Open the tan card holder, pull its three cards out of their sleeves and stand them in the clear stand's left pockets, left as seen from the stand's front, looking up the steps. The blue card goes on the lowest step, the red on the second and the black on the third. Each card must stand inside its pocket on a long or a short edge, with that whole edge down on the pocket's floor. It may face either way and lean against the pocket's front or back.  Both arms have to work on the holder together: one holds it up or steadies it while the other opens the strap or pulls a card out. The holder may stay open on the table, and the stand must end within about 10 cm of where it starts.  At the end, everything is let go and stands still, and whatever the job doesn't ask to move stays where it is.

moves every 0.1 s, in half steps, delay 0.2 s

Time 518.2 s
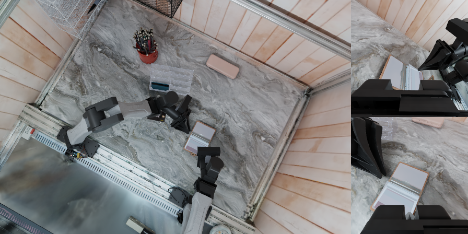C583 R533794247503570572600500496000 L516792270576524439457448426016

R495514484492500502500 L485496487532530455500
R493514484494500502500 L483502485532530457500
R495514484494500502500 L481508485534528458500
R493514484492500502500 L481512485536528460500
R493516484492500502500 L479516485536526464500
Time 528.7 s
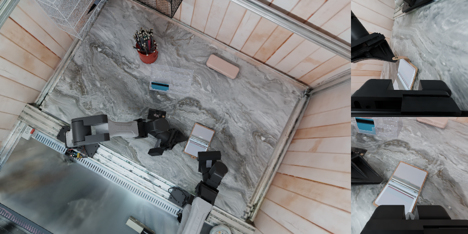C583 R533792242498571571600500502000 L513794261575546453446584496014

R502522502 L512490507545498476500
R504516506 L508492504535498480500
R504514506 L508498502521498487500
R502510506 L506504502510498494500
R502512506 L506512500502500498500
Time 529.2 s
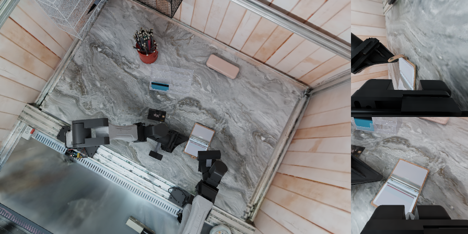C583 R533795242498571570600500502000 L514792262580548463455588517013

R500514502496504502500 L504518496
R498514498494504502500 L504520496
R496516492492504504500 L506522494
R493516488492504504500 L506522496
R493516488492504504500 L506524496
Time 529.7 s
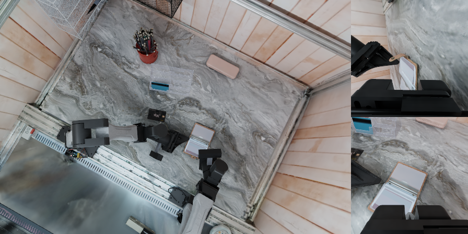C583 R535794245499570572600499502000 L515791262581547464457588518013

R493516488492504504500 L506524496
R493516488492504502500 L504522496
R493514488492502502500 L506520496
R493514488494502502500 L506520496
R493514486494500504500 L504518498
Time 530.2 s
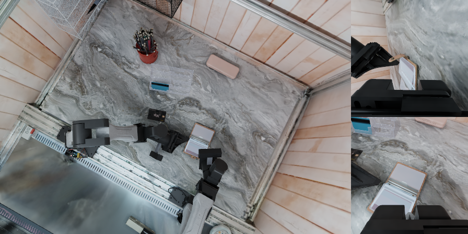C583 R535794245500570571600499501000 L515792262581547464457588518013

R493514486494500504500 L504508500
R493514486494500504500 L506496502
R491512488494500504500 L506490502
R493512488494500504500 L504494502
R493512488494500504500 L500500500
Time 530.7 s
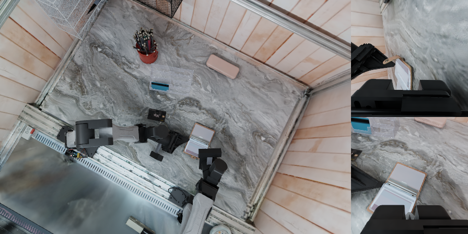C583 R535794245500570571600499501000 L515795261580547464457588518013

R493510488
R492510490
R492510490
R493510488 L498506500500500504500
R493510488 L498508500
R494510490 L498508500
R492512490494498502500 L498508498
R492510490 L502506498
R494508490 L504504498
R496510492 L506504496500502502500
R496510494 L504504496
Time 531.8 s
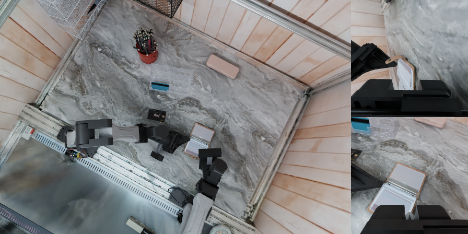C583 R535794245500570571600499501000 L516794261581546463457589518013

R498510496 L502506496
R498508498 L504504496500502500500
R498508498 L504504496
R498508496 L504504494
R496508496 L502504492
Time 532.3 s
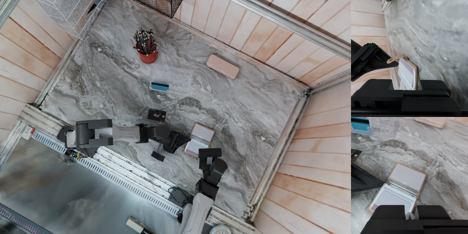C583 R535794245500570571600499501000 L517793261581546464457589518013

R496508496 L502504492
R496508496 L502504492
R496508494 L502504492
R496508494 L502504492
R496508494 L502504492
R496508494 L492500498500502502500
R496508494 L484496503
R496508494 L482496503
R496508494 L478494503
R496508494 L472494501498500502500
R498508496 L476496499
R498508498 L484492497
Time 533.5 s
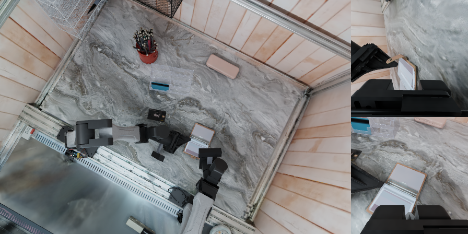C583 R535794246500570571600499501000 L516794261580547464457588519013

R498508500 L496484498498500498500
R500508500 L498486498
R498508498 L500488496
R498508498 L504490496498502498500
R496508496 L504490498
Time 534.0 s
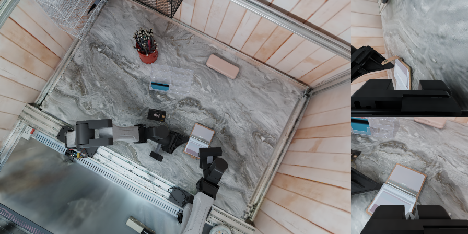C583 R535794246500570571600499501000 L515796261580549464455587519013

R496508494 L502490500
R496508494 L500494500
R496508494
R496506494
R496508494
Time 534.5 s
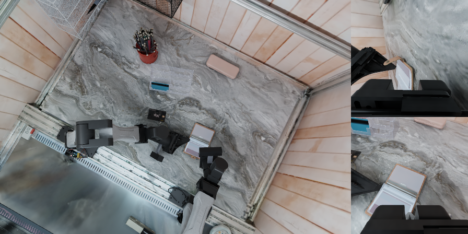C583 R535794247500570572600499501000 L515795260580548463456588519013

R496508494
R496508494
R496508494
R496508494
R496508494
R496508494
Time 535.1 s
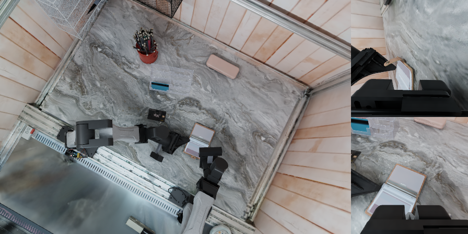C583 R535794247500570572600499501000 L515795260580548462456588519013

R496508494 L500498500
R496508494 L502498500
R496508494 L506496500
R496508494 L508494500
R496508494 L510492500502500498500
R496508494 L512490499
R496508494 L510492502
R496508494 L508494502
R496508494 L506496502
R496508494 L506498502
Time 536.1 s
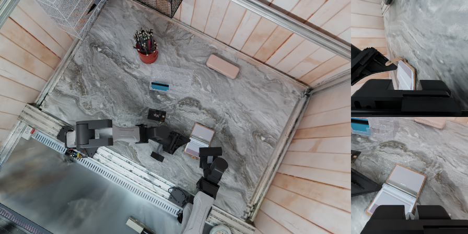C583 R535794247500570572600499501000 L516794260580547462457588519013

R496508494 L506498502
R496508494 L504498502
R496508494 L504498502
R496508494
R496508494
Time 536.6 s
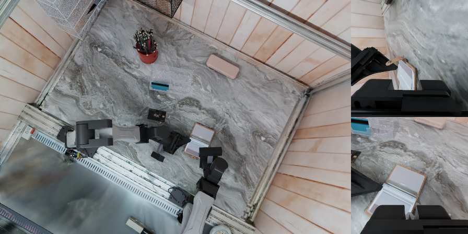C583 R535794247500570572600499501000 L517794260580547462456588519013

R496508494
R496508494
R496508494 L504502500500498498487
R496508494 L506504498500498500487
R496508494 L506502496
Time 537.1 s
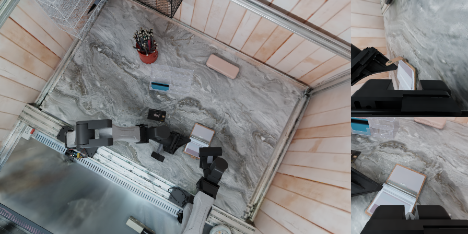C583 R535794247500570572600499501000 L517794260580548463456588519008

R496508494 L506500496
R496498496496500502500 L506500496
R498488498 L506498496
R498478496 L506498494
R496470496 L506496496
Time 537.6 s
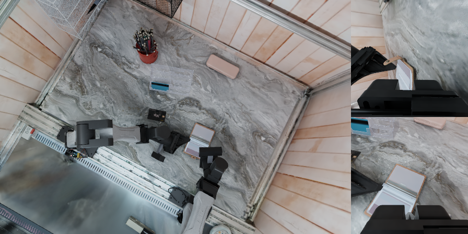C583 R536794247500570571600499501000 L517795260580549464455587519003

R496470500 L504496498
R500470508 L502496500
R498470494508496498500 L498498502486498505498
R495472480510492496500 L496498502474496509498
R493472482512492495500 L496498500476498509498
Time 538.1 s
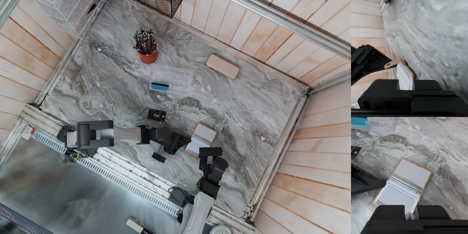C583 R534794243498575566600503500000 L518794259580548463456588518002

R493480480510490496500 L492502498475498513498
R495484482510488496500 L488506501475498515499
R499480486512488493500 L486508501475498515499
R502476494514488491500 L484510499477500515499
R504474506514490489500 L484510499483502515499
